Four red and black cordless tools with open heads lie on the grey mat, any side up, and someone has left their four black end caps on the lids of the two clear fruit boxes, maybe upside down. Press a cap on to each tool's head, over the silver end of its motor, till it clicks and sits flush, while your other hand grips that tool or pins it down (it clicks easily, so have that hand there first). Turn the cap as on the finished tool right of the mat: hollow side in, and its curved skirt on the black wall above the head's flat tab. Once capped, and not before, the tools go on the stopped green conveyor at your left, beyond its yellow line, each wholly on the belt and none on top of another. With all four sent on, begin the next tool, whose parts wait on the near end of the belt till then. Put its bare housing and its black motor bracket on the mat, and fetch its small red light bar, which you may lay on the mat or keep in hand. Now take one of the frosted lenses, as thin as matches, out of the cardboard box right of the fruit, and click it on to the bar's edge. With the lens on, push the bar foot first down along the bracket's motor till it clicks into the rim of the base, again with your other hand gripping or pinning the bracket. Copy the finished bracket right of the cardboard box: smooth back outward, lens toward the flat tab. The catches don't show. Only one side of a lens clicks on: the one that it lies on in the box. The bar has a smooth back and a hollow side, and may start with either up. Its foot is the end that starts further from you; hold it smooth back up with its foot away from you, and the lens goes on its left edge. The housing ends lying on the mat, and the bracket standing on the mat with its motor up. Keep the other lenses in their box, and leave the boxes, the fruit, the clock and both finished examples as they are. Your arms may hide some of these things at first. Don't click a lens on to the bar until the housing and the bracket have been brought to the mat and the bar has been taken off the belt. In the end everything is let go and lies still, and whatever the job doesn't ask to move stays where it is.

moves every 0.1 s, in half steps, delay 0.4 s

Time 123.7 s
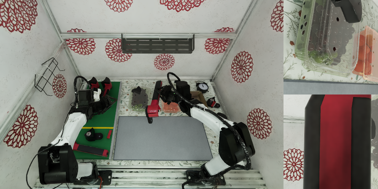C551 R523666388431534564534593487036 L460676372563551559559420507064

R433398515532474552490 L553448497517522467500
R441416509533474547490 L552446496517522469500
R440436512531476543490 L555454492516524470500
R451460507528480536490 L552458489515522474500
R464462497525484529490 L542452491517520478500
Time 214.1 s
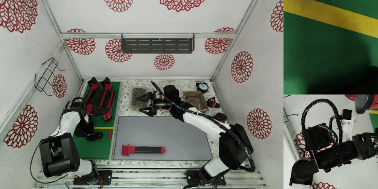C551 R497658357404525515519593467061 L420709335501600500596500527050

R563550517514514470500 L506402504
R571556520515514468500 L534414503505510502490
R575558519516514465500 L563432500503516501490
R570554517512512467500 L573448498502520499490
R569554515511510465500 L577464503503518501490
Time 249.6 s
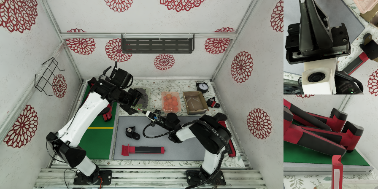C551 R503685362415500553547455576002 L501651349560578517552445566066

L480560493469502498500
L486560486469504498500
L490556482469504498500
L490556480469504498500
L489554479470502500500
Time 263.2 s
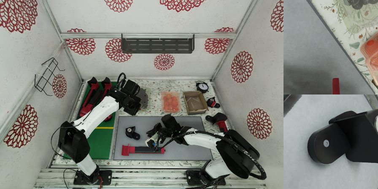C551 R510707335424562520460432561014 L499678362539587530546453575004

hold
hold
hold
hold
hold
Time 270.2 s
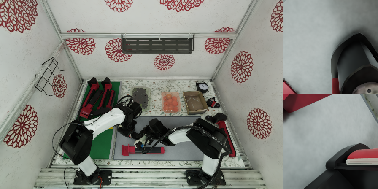C551 R493719337421559519462430560003 L482707337501600501556498583004

R507512495496500495500 L496520491495500498496
R507512495496500495500 L496520491494500500496
R507512495496500495500 L496520491494498500496
R506512498 L496520491494498500496
R507512497 L496520491494498500496
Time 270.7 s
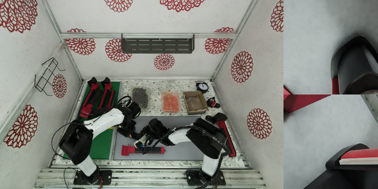C551 R493719337421559519462430560003 L482708337503600501557497582004

R507512495 L496520491494498500496
R507512495 L496520491494498500496
R507512495 L496520491494498500496
R507512497 L496520491494498500496
R504506498499500498500 L498510496498500501514
R501502502500500500500 L500500500500500500514
L500500500500500500511
hold
R527482493 L497460499
R550462486498500496500 L497422497
R561444481 L488400492501500497527
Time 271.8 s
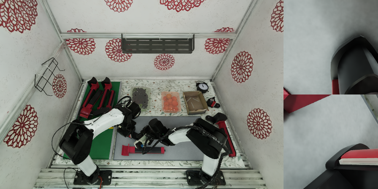C551 R493719337421559519462430560003 L482709337503600501557498582017

R560428484 L478394488502498495527
R536420494508496508540 L466412475498498496515
R521420493510492513540 L464430471
R506436493509490516525 L479454476
R496448495509490516500 L489468483
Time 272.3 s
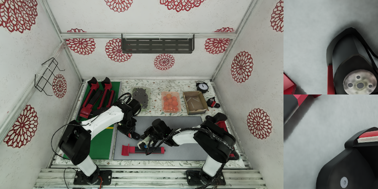C551 R501718335426564519460435564003 L482701338504600502558497582036

R488452498509490516500 L497476488
R485450500511490517500 L501476493501500493500
R482446503512490519500 L503476497501498493500
R480444504515490520500 L503476497503498492500
R483448505514492518500 L503478497502500495500
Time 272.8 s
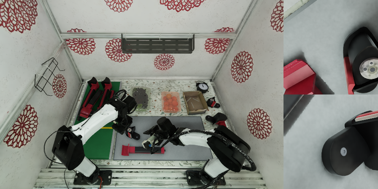C551 R507714334428567519459437566045 L477693335502600500557499582043

R484460504511494515500 L503486497
R491478504506498508500 L502496499
R494494502
hold
hold
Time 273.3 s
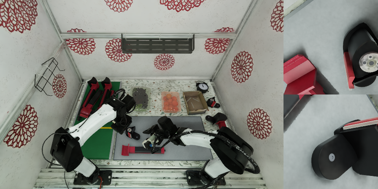C551 R506709334424562519460432562045 L477690334505600501557497582043

R502504499
R502504499
R502504499
hold
hold
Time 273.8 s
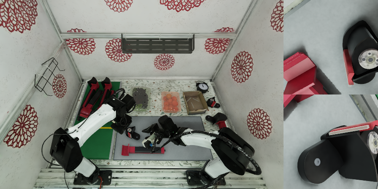C551 R505707334422559519462430560045 L477690334505600501557497582043

R503504501
R503504501
hold
hold
hold
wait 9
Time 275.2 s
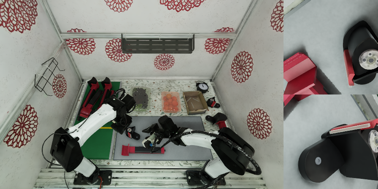C551 R505707334422559520462430560045 L477690334505600500557497582043

hold
hold
hold
hold
hold
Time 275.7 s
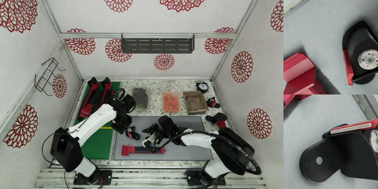C551 R505707334422560520462430561045 L477690334505600501557497582043

done
